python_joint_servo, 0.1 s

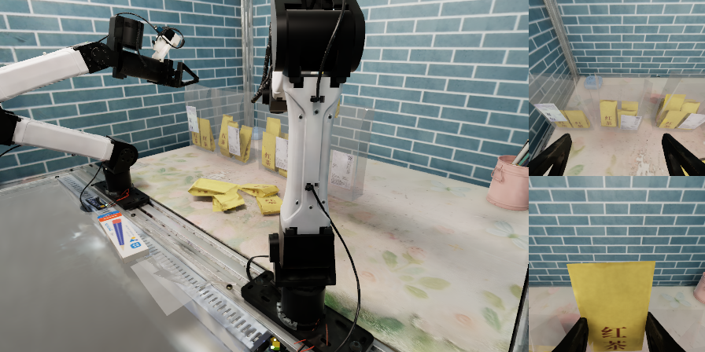R joints 46 91 56 29 45 3, 400 -65 270, 100 0 -8, 0 -100 1, 53. L joints -3 26 41 -31 -3 -1, 235 301 292, 96 1 -27, 1 -100 0, 89. Camera -292 -502 377, 67 63 -39, 68 -73 0
right.servo_j([0.803, 1.592, 0.977, 0.514, 0.793, 0.060])
right.gripper.move(0.053)
left.servo_j([-0.045, 0.457, 0.722, -0.538, -0.056, -0.021])
left.gripper.move(0.089)

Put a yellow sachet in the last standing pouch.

right.gripper.move(0.081)
left.servo_j([-0.059, 0.476, 0.731, -0.552, -0.053, -0.019])
